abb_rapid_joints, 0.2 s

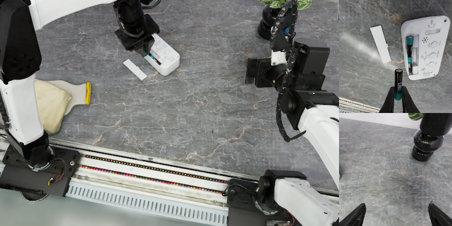R joints 7 61 31 -6 -6 -4, 328 -249 144, 79 20 -58, 24 -97 0, 91. L joints -32 113 96 -68 5 -74, 329 83 109, 1 -12 -99, 67 -74 9, 9. Camera -104 -73 710, 39 8 -92, 18 -98 -1
T_ROB_R: MoveAbsJ [7.4,61.2,31.3,-5.7,-6.1,-4.5], vmax, fine, tool0;
T_ROB_R: g_MoveTo 90.6;
T_ROB_L: MoveAbsJ [-31.5,113.4,96.3,-68.2,5.0,-74.3], vmax, fine, tool0;
T_ROB_L: g_MoveTo 9.0;

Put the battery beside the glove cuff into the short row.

T_ROB_R: g_MoveTo 90.5;
T_ROB_L: MoveAbsJ [-28.2,126.4,113.6,-75.6,15.9,-78.2], vmax, fine, tool0;
T_ROB_L: g_MoveTo 0.0;
